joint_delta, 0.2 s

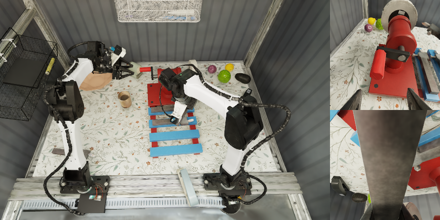R joints 38 101 87 -69 27 -111, 318 -151 156, 34 -29 -89, 55 83 -6, 24. L joints -3 129 111 -41 69 51, 498 120 198, 13 -94 -32, -98 -17 9, 57. Camera -177 -38 863, 54 -1 -84, -2 -100 -1

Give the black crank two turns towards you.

R500502503497499500476 L496537569438511592499
